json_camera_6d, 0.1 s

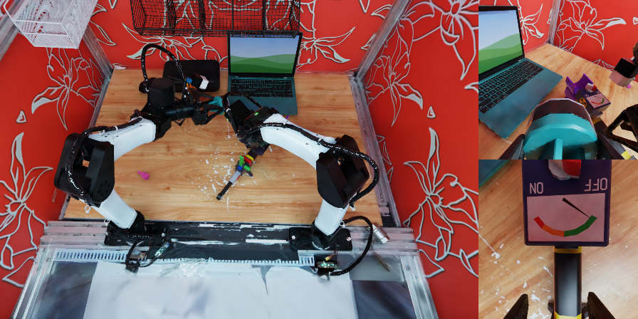R 57 -59 890, 9 9 99, 80 58 -13, 51. L -79 -183 844, 87 -23 42, 46 69 -57, 62. Camera 869, 1 -46 -89
{"right": {"position": [0.057, -0.059, 0.890], "rotation": [0.591, -0.807, 0.021, 0.802, 0.584, -0.128], "gripper": 0.051}, "left": {"position": [-0.079, -0.183, 0.844], "rotation": [0.158, -0.689, -0.707, 0.458, 0.686, -0.566], "gripper": 0.062}}

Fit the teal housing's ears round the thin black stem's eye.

{"right": {"position": [0.065, -0.060, 0.892], "rotation": [0.516, -0.849, -0.111, 0.811, 0.527, -0.255], "gripper": 0.049}, "left": {"position": [-0.079, -0.183, 0.844], "rotation": [0.158, -0.689, -0.708, 0.458, 0.686, -0.565], "gripper": 0.050}}
